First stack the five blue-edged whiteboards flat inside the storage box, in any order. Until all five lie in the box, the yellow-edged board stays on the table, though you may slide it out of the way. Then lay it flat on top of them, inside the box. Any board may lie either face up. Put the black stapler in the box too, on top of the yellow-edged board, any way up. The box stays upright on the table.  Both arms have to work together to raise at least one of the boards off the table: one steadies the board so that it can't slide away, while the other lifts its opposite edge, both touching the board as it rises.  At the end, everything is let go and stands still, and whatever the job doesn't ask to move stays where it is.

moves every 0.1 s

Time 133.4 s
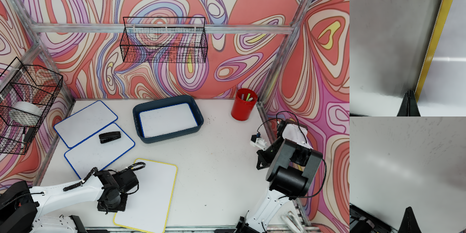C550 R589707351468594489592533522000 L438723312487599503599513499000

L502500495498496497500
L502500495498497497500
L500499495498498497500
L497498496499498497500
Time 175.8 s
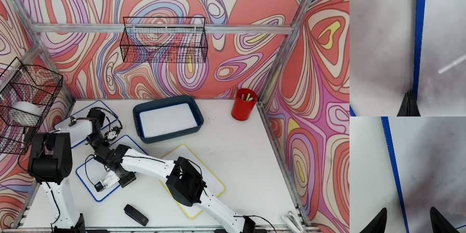C550 R443716344487598515445480581060 L407723381490599513572517432000

L505501490494500495500
L498497497494500495500
L496494501494501495500
L495482503496501497500
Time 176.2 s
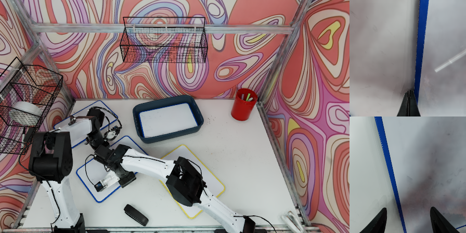C550 R443716344487598515445480581060 L407723380492599509573512432000

L495470504498502498500
L501474501495503495500
L505482496491503491500
L507493490487504489500
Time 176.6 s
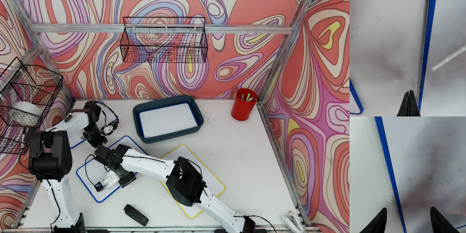C550 R443716344487598515445480581060 L406717382496600505573506432000

L508501485484504487500
L508500487488504490500
L508497490488503487500
L508494493486502483500
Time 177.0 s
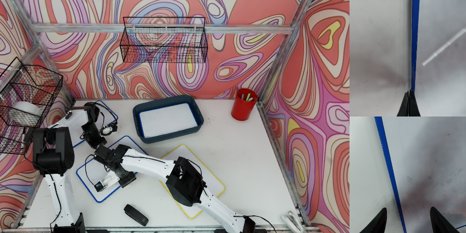C550 R443716344487598515445480581060 L407719379505599491572490431000

L506495499487501483500
L504497498489500485500
L505496496490501487500
L507493497493501489500
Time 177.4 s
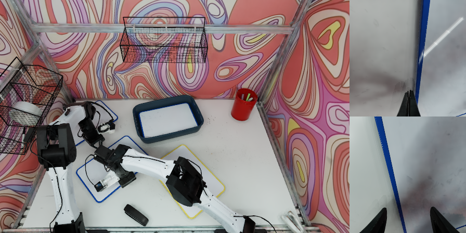C550 R443716344487598515445480581060 L406720380517597481571475434000

L507492498495501491500
L506492495497501493500
L506492496498501495500
L505493497499501496500
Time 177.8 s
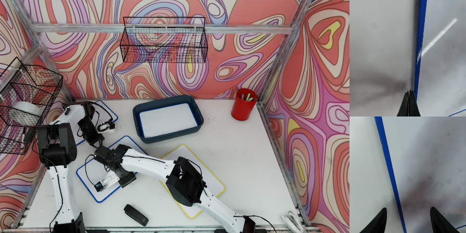C550 R443716344487598515445480581060 L407720380521595479570470435000

L504493498499501496500
L503494499500501497500
L502495500
L501498499
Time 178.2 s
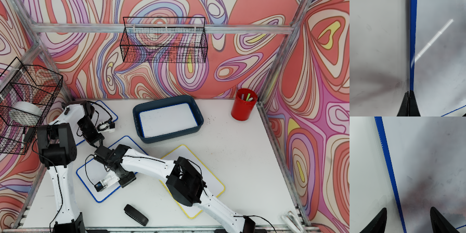C550 R443716344487598515445480581060 L408719379523595478569468435000

hold
hold
hold
R499499503 L497499503
R498498506501498500500 L494499505500499501500
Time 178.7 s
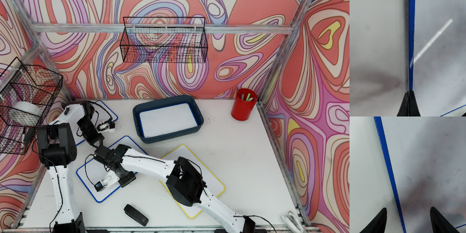C550 R442715344486598516445479581060 L407718380524595478568468435000

R498505505 L495504505
R500516502 L497512502
R502524500 L499519498
R503528500499500497500 L499521499
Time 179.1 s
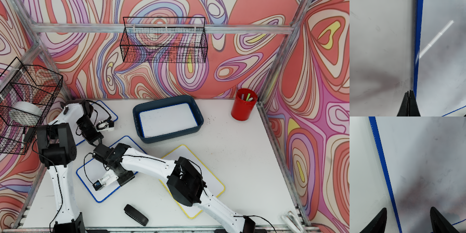C550 R441714344484597517444477580060 L407719381524595479569468435000

R503529500499500497500 L499522499
R502528500 L499521500
R501527501 L500520499
R501527501 L500519499
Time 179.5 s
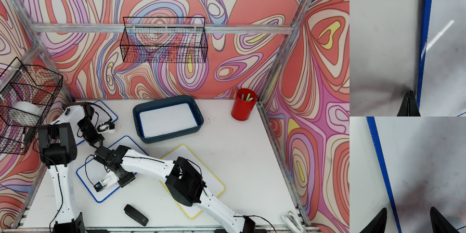C550 R441717345484597517444477580060 L407722381524595478569468435000

R502523501 L501514498
R502519501499500497500 L501511498
R501516503499500497500 L503509497
R500514504 L505509495
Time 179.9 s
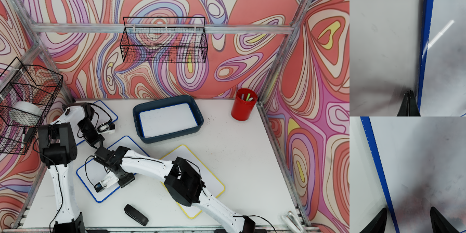C550 R440719345484597517444477580060 L407723380524595478569468435000

R499511505 L506508493
R500509505499500497500 L507507492
R498508507500500499500 L507506489496499500500
R497507509501501501500 L508505486494499499500
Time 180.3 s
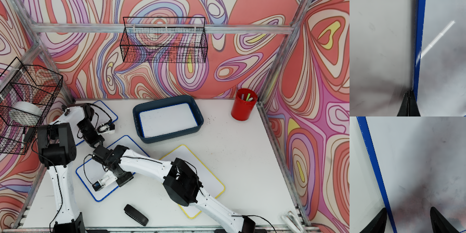C550 R439719346484597517444477579060 L407723380524595480569469435000

R493503512503501504500 L510505483492500498500
R488498516505501506500 L512505480491500498500
R478491525509502512500 L516504472487500496500
R468484534512503518500 L520504465483500495500
R467483535513503518500 L521504464483500495500
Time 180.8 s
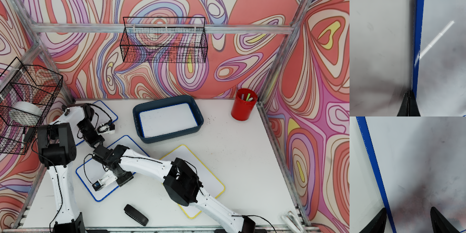C550 R439719346484597517443477579061 L407723380524595479569468435000

R467479534512503518500 L520504464483500495500
R467475534513503518500 L520504464483500495500
R468473535511502523500 L520504464483500495500
R474476532507499524500 L519504467484500495500
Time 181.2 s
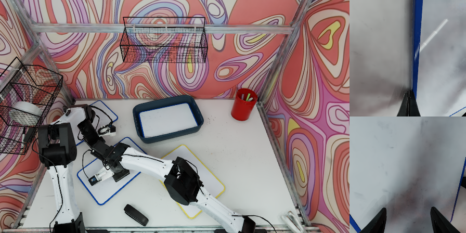C550 R433715352472593523448465578061 L410723375527592472567461437000

R489484518501496520500 L513504478489500497500
R490480510498493520500 L507504489494500499500
R488475505499491522500 L503504496497499500500
R488477503499490523500 L501503499
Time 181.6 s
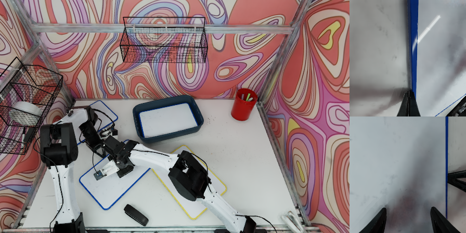C550 R434715355459590518450461577061 L412723370529589465567455441000

R491479502499490523500 L500503500
R490478503500490523500 L500504501
R491477502503489524500 L500503502
R491475500506488525500 L500503501
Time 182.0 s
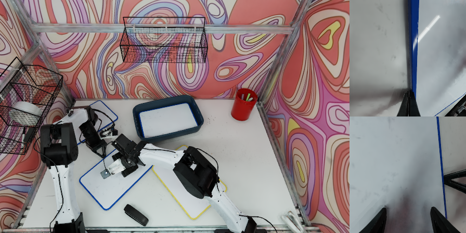C550 R435716355445583512450456575061 L412723370529589465567455441000

R492474498510489524500 L500503501
R491472498514490523500 L500503501
R491474499516491521500 L500503501
R492475500517493519500 L500503501
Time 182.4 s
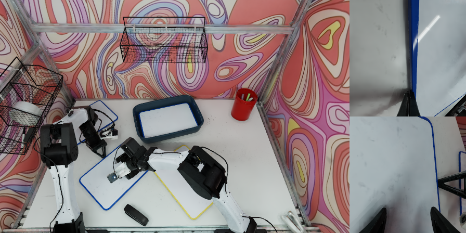C550 R436715354432572513452443567061 L412723370529589465567455441000

R493479500517494518500 L500503501
R495482499517495518500 L500503501
R499486497516496516500 L498504503501501501500
R502489495514497515500 L497504505502501501500
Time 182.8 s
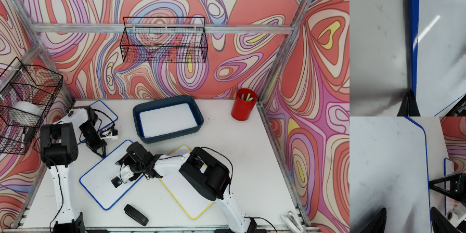C550 R437714353423561519458429556061 L412723370529589465567455441000

R504492492513498513500 L496504507503501502500
R506494490511499511500 L495505509504501502500
R508494487510499509500 L494505511505500502500
R509493486509499508500 L493506513506500503500
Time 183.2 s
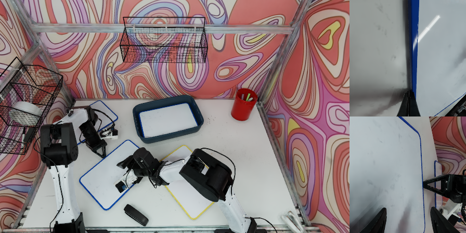C550 R439713351417551523464420548060 L412723370529589465567455441000

R508492486509500508500 L492506515507500503500
R507491487509500508500 L491506517508501504500
R505488490510500509500 L491503516509500504500
R504486493511500510500 L492500515510500504500
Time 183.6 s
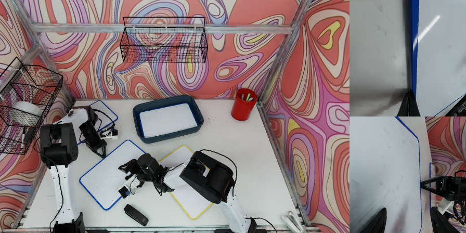C550 R441713348414544525469415542060 L412723370529589465567455441000

R502482495512501512487 L492501514510500504500
R500479496513501513487 L492501513509500504500
R497476498511501511470 L491501513509500504500
R496477500508500509476 L491501512508500503500
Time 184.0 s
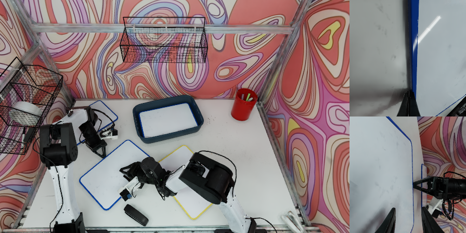C550 R441710347411536529475410534030 L412723370529590466567456441000

R496481501505500506477 L490501513509501504500
R495482502504500505488 L490501514509501504500
R494482503503500504494 L490501515509500504500
R495484501503500504487 L488501517510500504500
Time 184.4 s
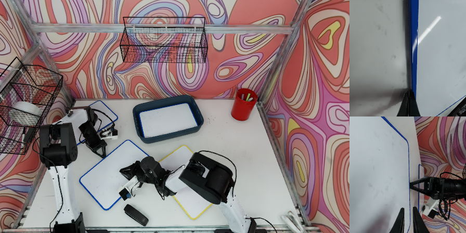C550 R440708347411534529476409533007 L412723370529590467567456441000

R498490498502499503487 L487501519511500505500
R500493496 L487501520511500505500
R500493496 L488501520511500505500
R500493496 L488501519511501505500
R500493496 L488500519511501505500
R500493496 L488500518510501505500
R500493496 L488500518510500505500
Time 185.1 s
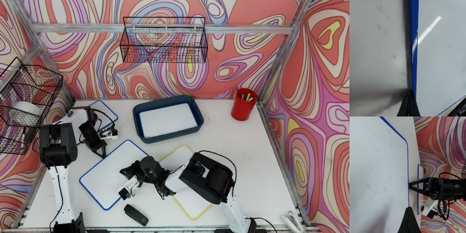C550 R440708347410534529476408532000 L412723370529590467567456441000

R500493497 L488500519511500505500
R499492498 L487501519511500505500
R499492499 L488501519511501505500
R499494500 L488500518510501505500
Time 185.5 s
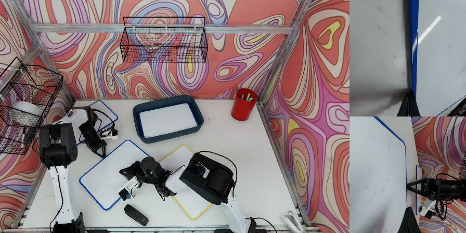C550 R440707346410532529478408531000 L412723370529590467567456441000

R500498500 L488501518510501505500
L487501519510500505500
R500502500 L487501519511500505500
R500502500 L488501519511500505500
L488501519511501505500
R500502500 L488500518510501505500
L488500518510501505500
L488500519511500505500
L488501519511500505500
L488501519511500505500
L488500518510501505500
L488500518510501505500
L488500519511501505500
L487501519511500505500
L487501519511500505500
L488500519510500505500
R503501497500500500540 L493500510505500502500
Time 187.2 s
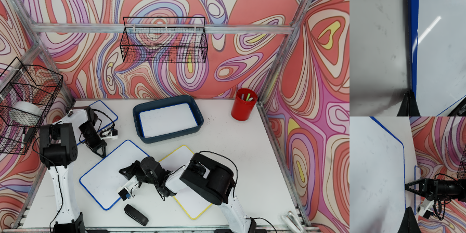C550 R440706346409531529478407531008 L412723370529590467567456441000

R505500495500500500540 L499499502500500500500
R510499490500500500540 L497496504
R513494487501500501524 L495492506
R514486487502501503516 L495487506
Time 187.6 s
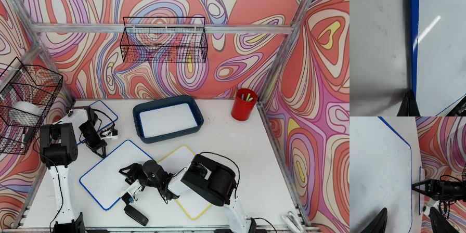C550 R443709342410535527475409532061 L412723370529589466567455441000

R512482490502501504505 L494483506
R510482493502502504500 L494480506503500500500
R507482496502502504500 L494480506503500500500
R505483499501502503500 L495482507504500501500
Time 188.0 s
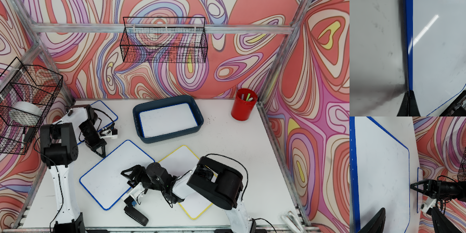C550 R446705339410533527476408531063 L412720370529588464567454442000

R503483500501502503500 L495484507505500501500
R503484501 L495484507505500501500
R504488500 L494484508505500501500
R504492499 L494483508505500501500
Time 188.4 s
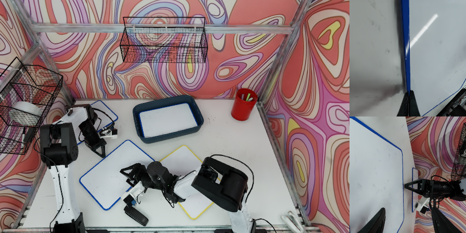C550 R447700339409530528479407530063 L412720369529588463567453443000

R504496500 L494483509506500501500
R503499500 L494485509506500501500
R503500501 L494486509506500501500
R503501501 L494486509506500501500
